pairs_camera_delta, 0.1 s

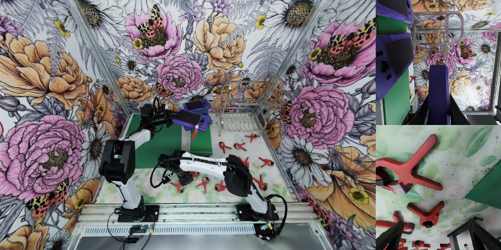R -20 285 725, 14 52 85, -45 -73 52, 92. L -50 -58 730, 95 -24 21, 0 -64 -77, 22. Camera 796, 0 -65 -76

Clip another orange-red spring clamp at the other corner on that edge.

R: position x=+17 y=+15 z=+5 rotation rx=-1.9 ry=+3.9 rz=-2.8 grip=+1 | L: position x=+0 y=+0 z=+0 rotation rx=+0.0 ry=+0.1 rz=+0.0 grip=-22
